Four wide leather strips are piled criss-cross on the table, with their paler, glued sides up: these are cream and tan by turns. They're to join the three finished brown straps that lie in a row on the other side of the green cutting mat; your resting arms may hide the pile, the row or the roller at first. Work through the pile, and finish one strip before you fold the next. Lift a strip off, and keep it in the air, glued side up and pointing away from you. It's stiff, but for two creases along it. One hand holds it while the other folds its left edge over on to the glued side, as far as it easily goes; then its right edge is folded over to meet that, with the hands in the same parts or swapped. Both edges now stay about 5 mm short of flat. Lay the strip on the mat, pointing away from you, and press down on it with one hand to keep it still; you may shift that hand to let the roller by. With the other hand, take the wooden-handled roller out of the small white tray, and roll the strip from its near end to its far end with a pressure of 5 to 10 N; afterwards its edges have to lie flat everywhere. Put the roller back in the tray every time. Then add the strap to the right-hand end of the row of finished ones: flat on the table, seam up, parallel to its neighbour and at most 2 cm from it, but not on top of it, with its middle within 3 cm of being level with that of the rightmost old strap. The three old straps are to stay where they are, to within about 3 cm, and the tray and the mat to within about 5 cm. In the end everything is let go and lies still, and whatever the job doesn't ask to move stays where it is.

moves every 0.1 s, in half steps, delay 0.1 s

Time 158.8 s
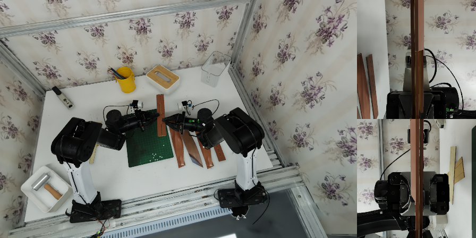C560 R486684354401502515501600498004 L481683361593501537500400502005

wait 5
L500502500502500500540
L500502500502500500540
L500502500502500500540
L500502500500500500519
L500502500500500500512
hold
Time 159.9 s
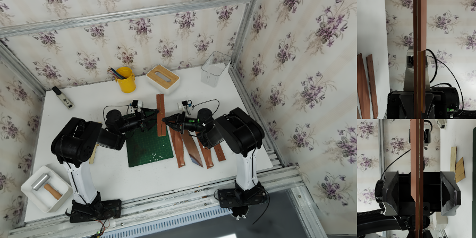C560 R486684354401501515501600499004 L481683361593501537500400502061

hold
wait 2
L500502500499500506500
L500500500497502512500
L500500500494504527500
R498504498 L500490498493506541500
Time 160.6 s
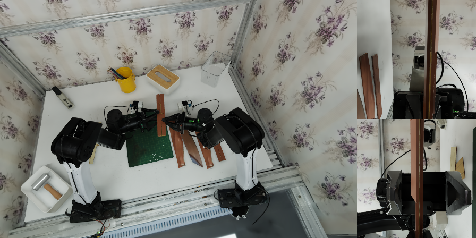C560 R486684354401501515501600499004 L481687361593508536506400506061

R497506497 L497484493493508552500
R495508495 L494498488487510559500
R492510492 L488528479477508565500
R490510490 L485550466470508569500
R486510489 L483554455469510573500
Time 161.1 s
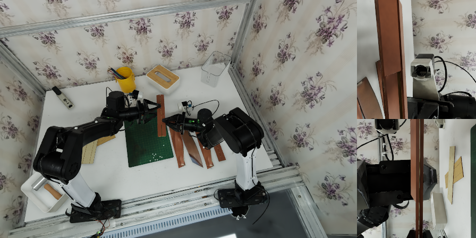C560 R485685353401502515502600498004 L481681365587537533537407505061

R484510488 L478544452471510573500
R482510488 L476534454474510572500
R482508488 L472536453474508572500
R482508488 L468544452472508572500
R484508490 L465552453469506573500
